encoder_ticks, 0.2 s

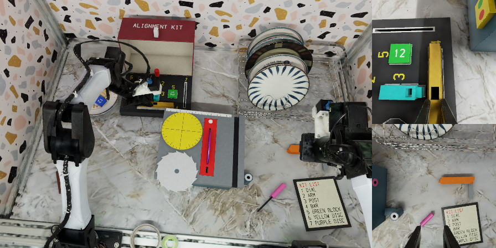R joints 5 72 76 -70 2 5, 273 -290 223, 42 0 -91, 0 -100 0, 27. L joints -3 135 110 -61 39 85, 461 179 61, 4 -64 -76, -100 -3 -2, 14. Camera -7 22 887, 43 2 -90, 8 -100 1
2103,2868,2908,1250,2067,2100,27,2014,3581,3297,1350,2497,3012,14

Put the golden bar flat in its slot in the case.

2103,2868,2908,1250,2067,2100,27,2013,3586,3295,1351,2496,3010,0
